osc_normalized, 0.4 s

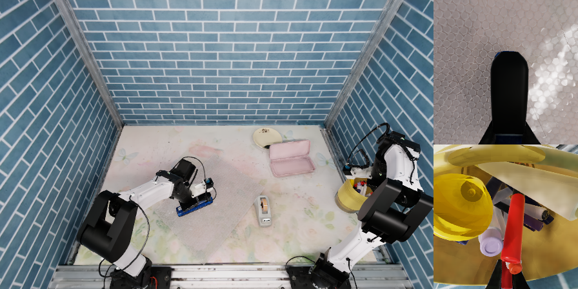R 261 -546 151, -11 -30 -95, 83 -55 8, 11. L 265 138 40, 13 -30 -95, -90 -43 1, 24. Camera -131 50 887, 64 0 -77, 0 -100 0

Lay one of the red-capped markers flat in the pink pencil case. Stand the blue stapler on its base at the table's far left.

[-0.001, -0.008, 0.045, -0.005, -0.005, 0.000, 1.00, 0.011, 0.005, 0.003, 0.004, -0.005, 0.065, 0.72]
